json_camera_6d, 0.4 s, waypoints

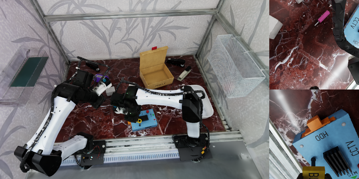R -5 167 801, 4 57 82, 31 -78 53, 22. L -168 57 750, 37 21 90, 71 56 -43, 0. Camera 872, -2 -57 -82
{"right": {"position": [-0.005, 0.167, 0.801], "rotation": [-0.949, -0.233, 0.214, 0.313, -0.785, 0.535], "gripper": 0.022}, "left": {"position": [-0.168, 0.057, 0.750], "rotation": [0.598, -0.800, -0.059, 0.710, 0.562, -0.425], "gripper": 0.000}}

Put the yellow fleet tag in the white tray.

{"right": {"position": [-0.004, 0.141, 0.787], "rotation": [-0.952, -0.248, 0.177, 0.305, -0.788, 0.535], "gripper": 0.017}, "left": {"position": [-0.168, 0.057, 0.750], "rotation": [0.596, -0.801, -0.059, 0.711, 0.561, -0.424], "gripper": 0.000}}
